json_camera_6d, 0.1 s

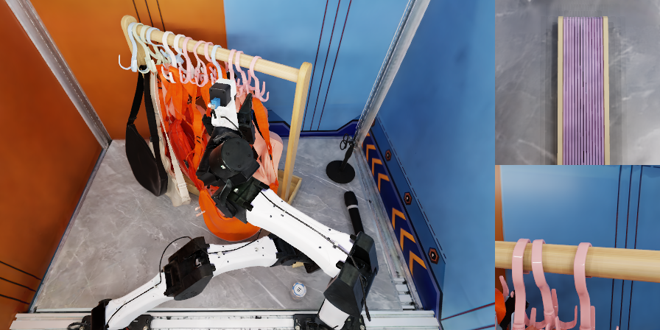R -13 -142 561, 29 -87 39, 95 21 -23, 33. L 246 299 859, 65 33 69, 26 75 -61, 29. Camera 873, -2 -63 -77
{"right": {"position": [-0.013, -0.142, 0.561], "rotation": [-0.123, -0.438, -0.891, 0.950, 0.207, -0.233], "gripper": 0.033}, "left": {"position": [0.246, 0.299, 0.859], "rotation": [0.716, -0.575, -0.397, 0.262, 0.748, -0.610], "gripper": 0.029}}

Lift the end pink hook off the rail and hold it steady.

{"right": {"position": [-0.009, -0.157, 0.567], "rotation": [-0.119, -0.443, -0.889, 0.944, 0.227, -0.240], "gripper": 0.032}, "left": {"position": [0.246, 0.297, 0.859], "rotation": [0.716, -0.579, -0.391, 0.270, 0.746, -0.609], "gripper": 0.045}}
